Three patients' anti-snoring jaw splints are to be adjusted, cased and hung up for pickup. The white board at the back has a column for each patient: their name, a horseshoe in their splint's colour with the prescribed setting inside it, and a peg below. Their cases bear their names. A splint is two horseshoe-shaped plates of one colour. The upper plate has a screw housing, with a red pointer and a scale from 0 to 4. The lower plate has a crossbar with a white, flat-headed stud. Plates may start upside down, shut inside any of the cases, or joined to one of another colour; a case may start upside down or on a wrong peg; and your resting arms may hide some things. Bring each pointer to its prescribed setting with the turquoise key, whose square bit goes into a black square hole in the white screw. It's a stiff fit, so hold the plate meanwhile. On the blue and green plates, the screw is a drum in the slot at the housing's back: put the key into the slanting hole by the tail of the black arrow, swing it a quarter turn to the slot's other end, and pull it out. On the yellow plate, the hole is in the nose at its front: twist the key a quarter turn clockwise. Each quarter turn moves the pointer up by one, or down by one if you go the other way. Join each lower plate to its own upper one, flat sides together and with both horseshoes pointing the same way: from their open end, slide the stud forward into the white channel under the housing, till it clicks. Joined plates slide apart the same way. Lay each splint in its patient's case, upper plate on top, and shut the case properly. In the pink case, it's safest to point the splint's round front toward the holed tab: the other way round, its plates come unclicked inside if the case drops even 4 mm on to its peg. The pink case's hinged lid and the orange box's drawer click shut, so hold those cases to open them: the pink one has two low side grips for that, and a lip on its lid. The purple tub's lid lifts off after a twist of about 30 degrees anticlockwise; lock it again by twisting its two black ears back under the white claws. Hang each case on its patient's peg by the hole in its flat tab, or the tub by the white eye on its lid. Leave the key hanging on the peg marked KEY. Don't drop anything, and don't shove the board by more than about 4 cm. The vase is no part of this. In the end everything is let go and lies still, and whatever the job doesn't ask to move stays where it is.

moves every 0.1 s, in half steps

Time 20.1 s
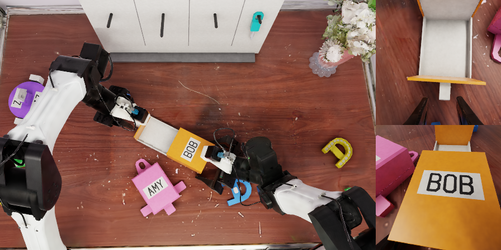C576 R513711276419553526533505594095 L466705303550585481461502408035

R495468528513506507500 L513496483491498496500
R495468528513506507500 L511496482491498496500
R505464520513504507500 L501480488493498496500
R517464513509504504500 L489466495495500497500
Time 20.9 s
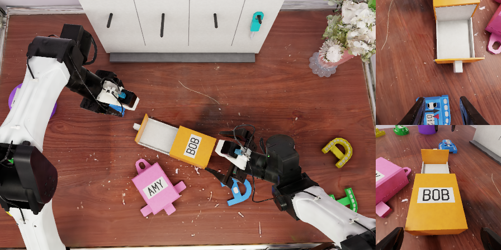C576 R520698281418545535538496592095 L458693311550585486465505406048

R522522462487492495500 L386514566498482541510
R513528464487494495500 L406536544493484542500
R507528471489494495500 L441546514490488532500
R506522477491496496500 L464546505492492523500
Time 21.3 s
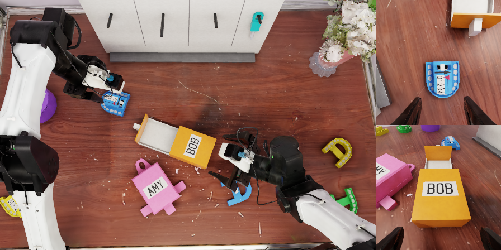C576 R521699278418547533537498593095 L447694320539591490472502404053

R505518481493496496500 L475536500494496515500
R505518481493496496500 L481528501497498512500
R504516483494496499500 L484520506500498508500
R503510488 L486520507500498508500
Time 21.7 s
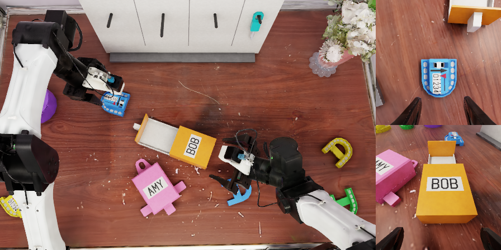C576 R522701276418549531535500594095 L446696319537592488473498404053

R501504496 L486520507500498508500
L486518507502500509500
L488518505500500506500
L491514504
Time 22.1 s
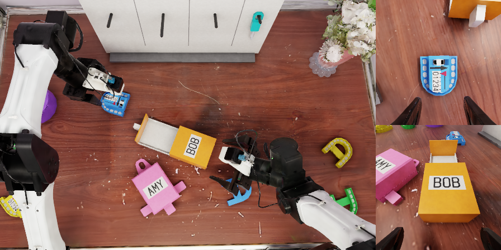C576 R522701276418549530534501594095 L444698319534593489473498404053

L495508503
L498506501
hold
hold
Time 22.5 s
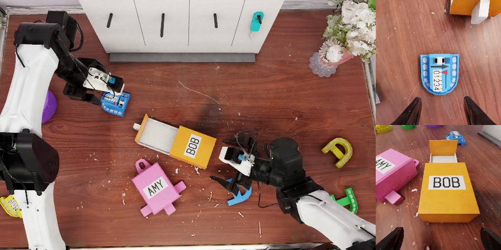C576 R522701276418549530534501594095 L444699320533594489473498404053

hold
hold
hold
hold
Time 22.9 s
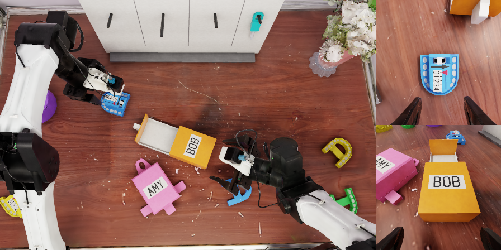C576 R522701276418549530534501594095 L444699319533594489473498404053

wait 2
L502502499
L504504499
L509510498502500499500
L512516501
L518520503507500498500
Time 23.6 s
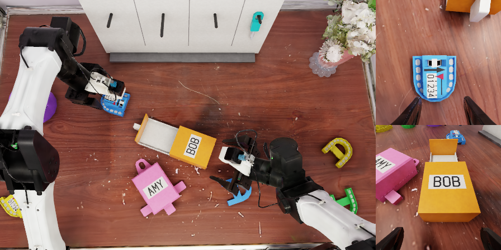C576 R522701276418549530534501594095 L444704318533593485474494404053

L526510511513500499500
L523496514513500497500
L523488516515500498500
L525494515513502497500
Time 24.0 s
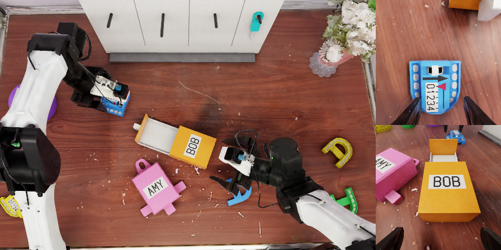C576 R522701276418549530534501594095 L446708317533593486474495404053

L522494510511500497500
L515484512513500497500
L515480514513500497500
L515486514511500497500
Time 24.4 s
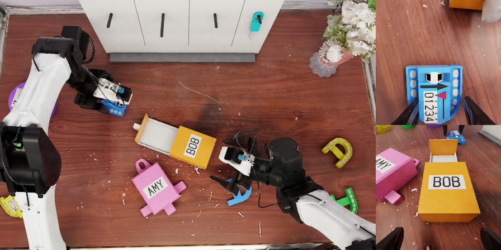C576 R522701276418549530534501594095 L447710317533593486474495404053

L517490513511500497500
L517492513511500497500
L519496513511500497500
L519496513509502498500
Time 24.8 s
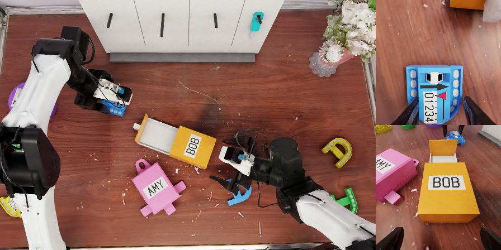C576 R522701276418549530534501594095 L447710317533594488474496403053

L519496513509502498500
L519496513509502498500
L519496513509502498500
L519496513509502498500
L519496513509502498500
L519496513509502498460
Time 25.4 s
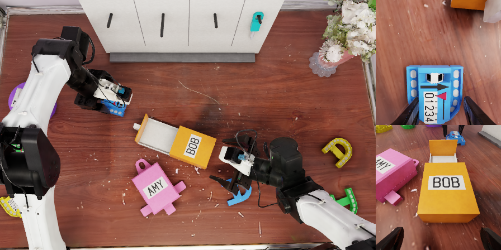C576 R522701276418549530534501594095 L447710318533594489475498403044

L519496513509502498460
L516496502502502499465
L512496501502502499467
L512496501502502499467
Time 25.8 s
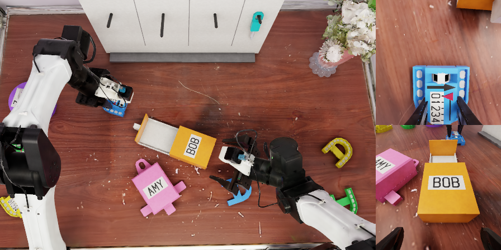C576 R522701276418549530534501594095 L448710318533594490474499403033

L512496501502502499467
L512496501
L512496501
L512496501
L512496501
L512496501
L512496501
L512496501
L512496501
L512490501
L512484501
L510458501
L511434499
L501420488502480500490
L484416475502458500490
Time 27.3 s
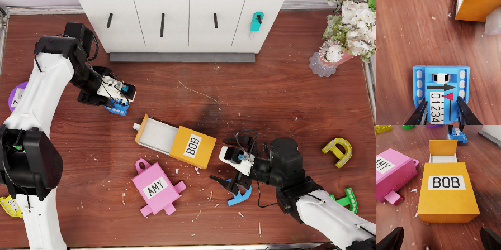C576 R522701276418549530534501594095 L450707317533594490477497403033

L463436449500426500490
L452448444504400501490
L449470458508392500490
L447486482512392501490
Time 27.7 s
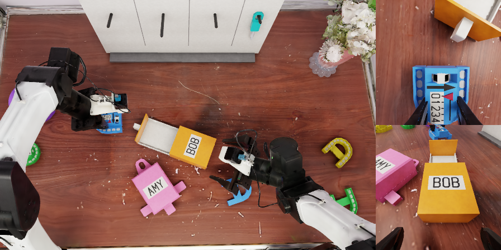C576 R522701276418549530534501594095 L446704302534594494512490401033

L460504510516416500490
L469516525516440500490
L478514538518464501490
L481508541518478501490
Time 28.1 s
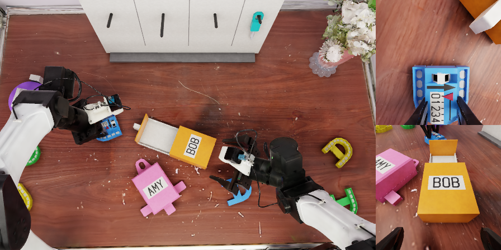C576 R522701276418549530534501594095 L443709298534594505544489411033

L482502539518488503490
L481506534516490504490
L480508530513492505490
L479508528511492505490
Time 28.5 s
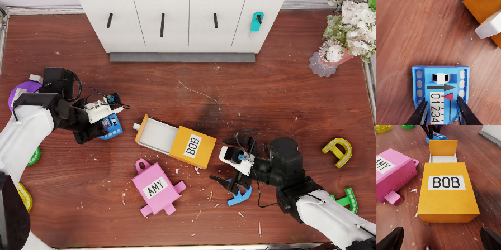C576 R522701276418549530534501594095 L443710299535593508545491411033

L479508526511494507490
L477508525509494506490
L477508525509494506490
L477508525509494506490
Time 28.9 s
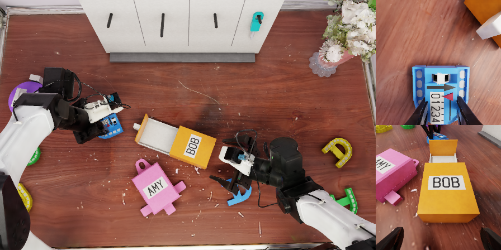C576 R522701276418549530534501594095 L443710300534593509546492411033

L478508523509494506490
L478508521507494506490
L478506521507494506490
L479506519507494506490
R510490511500500498460 L481506518507494506520
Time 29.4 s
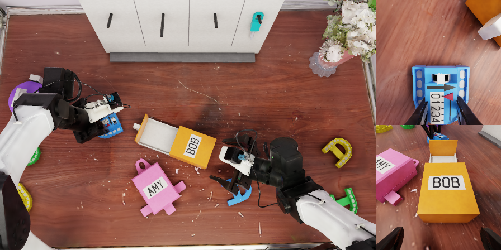C576 R522701276418549530534501594095 L443710300534593509546492412033

R517480521500500498460 L486506515507494506520
R541454550502504499468 L489506510507494506518
R556432564502504499489 L495502505507496506500
R566418581513522499494 L488486505507496504500
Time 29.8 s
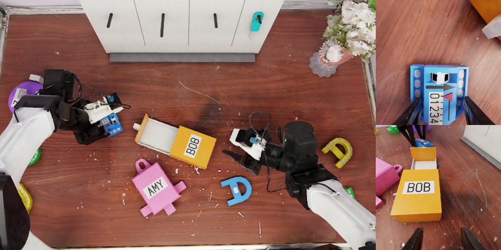C576 R528695286420548536540497592046 L443711300534594511548493412052

R566418581519536499500 L483472502507496504500
R555436590528560503500 L472446497506498500500
R546444619537580507500 L463420493509498496500
R540444653546598520500 L450410487523500473500
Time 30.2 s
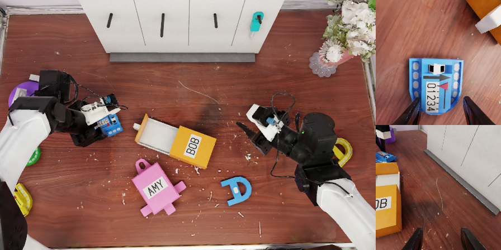C576 R537683301432541561560485578045 L441709298534594510548492413052

R538448667552608532500 L439408487538500450500
R544440674557614545500 L455436489542504441500
R551410680568616559500 L483464496543508443500
R553384666570600559500 L513478514539512460500
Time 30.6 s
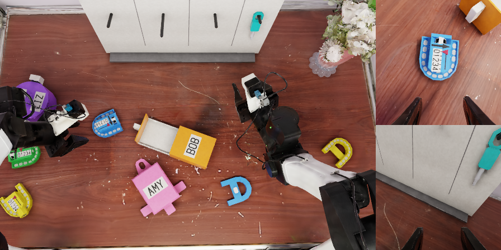C576 R538687326465523591590481540045 L431702293553582523552490415052

R553382639564584556500 L527478525533512475500
R551406585545558542500 L516472533528508487500
R537438549528536528500 L507474529520504493500
R523470514514518516500 L504478517516504494500
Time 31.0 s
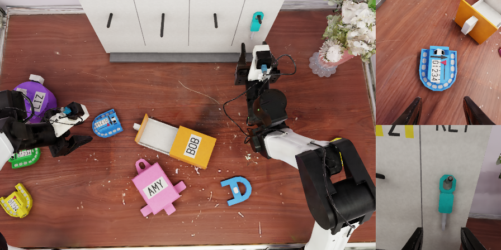C576 R543673346496493600600495504045 L434702295561574528548494413052

R512488503508510510500 L503480513512504495500
R508496500504506507500 L501482511511504497500
R506498500503506505500 L501482511509502496500
R504498499503504505500 L499484510509502498500
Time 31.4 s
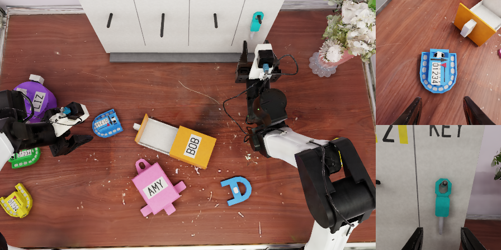C576 R544672346498492600600497502045 L434701295562573529547495412052

R504498499503504505500 L498486508507500498500
L496488507
L497490505
L499492506
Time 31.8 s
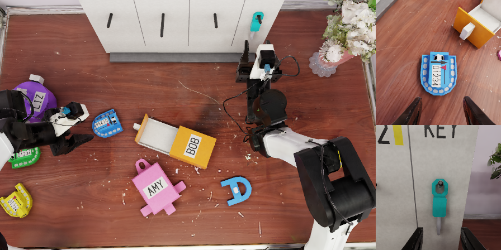C576 R545672346500491600600498500045 L435701296563572530547495412052

L499492506
R496500499 L497492503
R496500499 L497494503
L499496504
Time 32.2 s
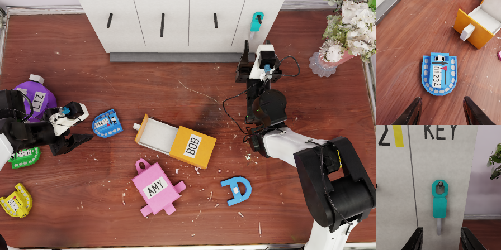C576 R545672346500490600600499500045 L435700296563571530547497412052

hold
hold
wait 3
R499500504 L500504500
R499500506 L501506502500500502500
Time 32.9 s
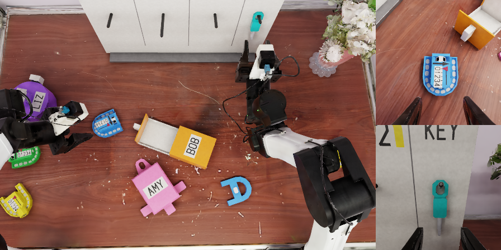C576 R544671346500490599600499500045 L435700297563571531547497412052

R497498514 L507512506501502502500
R497500520 L510520509503502503500
R496504530 L518532511503504503500
R499508535496500499500 L525542508
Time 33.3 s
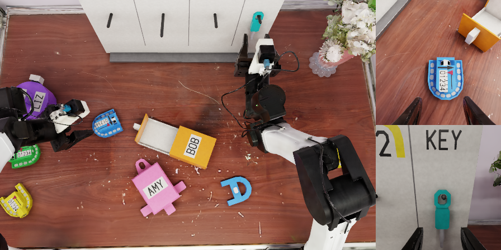C576 R543669349500487599600500500045 L436699299563570534545502411052

R501514527494500499500 L520546501
R502516525492500498500 L517552498493500502500
R504516524492500498500 L515550498493500502500
R504512526494500499500 L516550496493500502500
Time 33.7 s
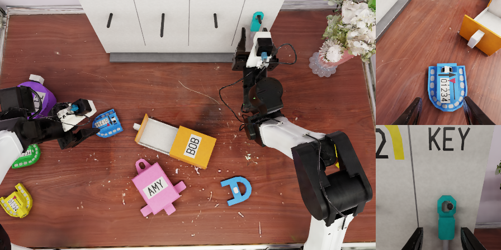C576 R542668352500487599600500500045 L438701301563570534544504410052

R508516518494500499500 L512544493491500502500
R506518516492500498500 L508544492491498504500
R506516518492500498500 L508544492491498504500
R505514520494500499500 L510548492489498503500
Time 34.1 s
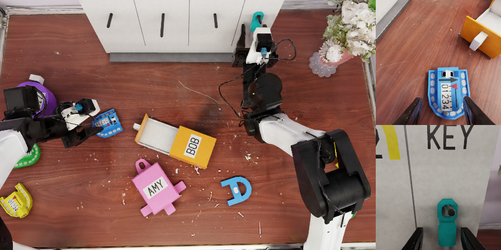C576 R542668355501488599600500500045 L440703302564569535544505410052

R508514518 L509550490489498503500
R508518517494498499500 L507548489489498503500
R507518512494498499500 L505542489489498503500
R506516510494498499500 L503540486489498503500
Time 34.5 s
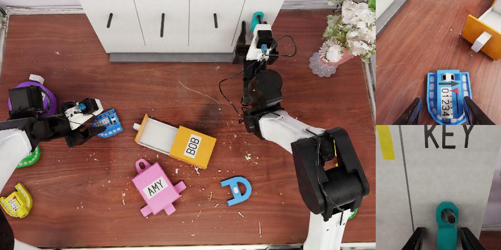C576 R542668357501488599600501500045 L442705303564569534544504410052

R504514507 L502538486490498506500
R504514507 L500536485490498506500
R505514505 L500536484490498506500
R505514505 L500536484489498503500
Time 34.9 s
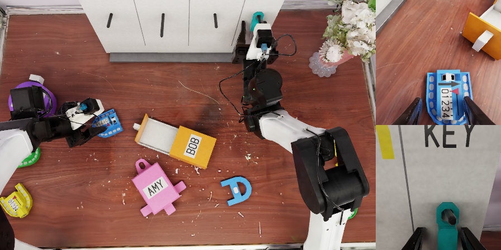C576 R542669357500489599600500500045 L442706303563570534544504410052

R505512503496500499460 L500532485491500504460
R503508503496500499460 L499524489493500502460
R501504502498500500476 L496522493495500505466
R500504502498500500479 L490522498496498507487
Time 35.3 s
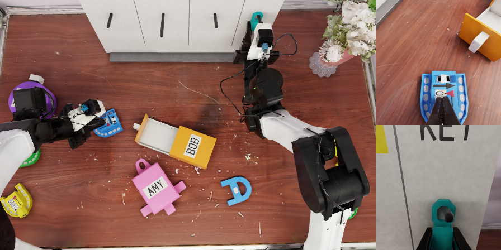C576 R543669357500490599600500500022 L443707302565569533544502410001

R500504502499500498479 L491522496496498507500
R500502502499500498479 L492522490492498506500
L492520490492498506500
L492520490492498506500
L492520490492498506500
L492520490492498506500
L492520490492498506500
L492522490492498506500
L492522490492498506500
L492520490492498506500
L492520490492498506500
L492522490492498506500
L492522490492498506540
L492520490492498506540
